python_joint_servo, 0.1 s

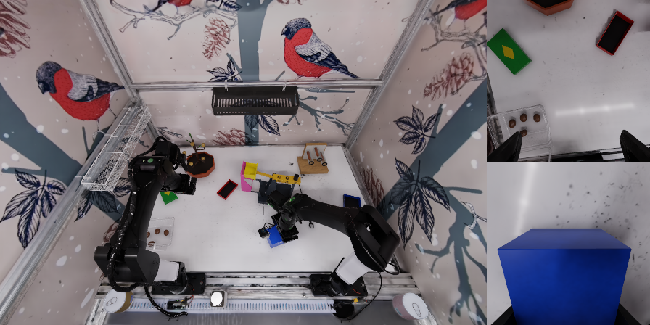R joints 43 93 55 -51 -4 -68, 190 -108 43, -3 9 -100, 94 35 0, 70. L joints -1 82 89 -82 2 5, 286 292 247, 28 -3 -96, -10 -99 0, 90. Camera -121 34 899, 64 2 -77, 1 -100 -2
right.servo_j([0.751, 1.630, 0.967, -0.887, -0.078, -1.184])
right.gripper.move(0.070)
left.servo_j([-0.025, 1.426, 1.561, -1.423, 0.038, 0.083])
left.gripper.move(0.090)

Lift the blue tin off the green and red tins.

right.gripper.move(0.062)
